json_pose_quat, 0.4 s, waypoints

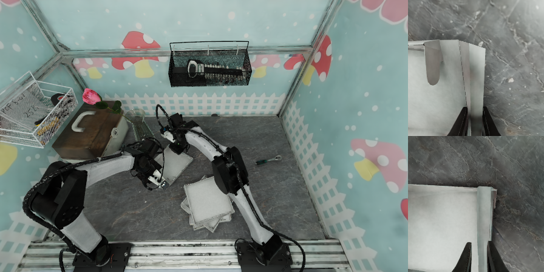R 446 61 64, 23 35 -91, 84 -54 0, 17. L 307 156 24, 12 -11 -99, -76 63 -16, 14. Camera -53 -79 796, 62 0 -78, 0 -100 0
{"right": {"position": [0.446, 0.061, 0.064], "rotation": [0.100, -0.858, -0.468, -0.186], "gripper": 0.017}, "left": {"position": [0.307, 0.156, 0.024], "rotation": [0.033, -0.422, 0.903, -0.074], "gripper": 0.014}}

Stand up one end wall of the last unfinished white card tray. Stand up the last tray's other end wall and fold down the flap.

{"right": {"position": [0.461, 0.045, 0.059], "rotation": [0.098, -0.861, -0.467, -0.175]}, "left": {"rotation": [0.034, -0.422, 0.903, -0.074], "gripper": 0.010}}
